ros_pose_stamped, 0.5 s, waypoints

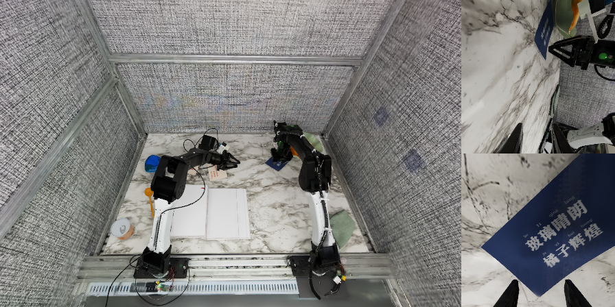R 491 -232 38, 5 0 -100, 7 -100 0, 44. L 446 1 84, 1 -92 -39, 0 -39 92, 28. Camera -141 52 868, 64 -2 -77, -2 -100 2
right_pose: {position: {x: 0.4913, y: -0.2318, z: 0.0382}, orientation: {x: 0.999, y: 0.033, z: 0.027, w: 0.001}}
right_gripper: {position: 0.0439}
left_pose: {position: {x: 0.4462, y: 0.0006, z: 0.0837}, orientation: {x: 0.834, y: 0.002, z: 0.004, w: 0.552}}
left_gripper: {position: 0.0282}

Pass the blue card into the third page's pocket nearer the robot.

right_pose: {position: {x: 0.4935, y: -0.2311, z: 0.0158}, orientation: {x: 0.999, y: 0.038, z: 0.031, w: 0.001}}
right_gripper: {position: 0.0449}
left_gripper: {position: 0.0274}
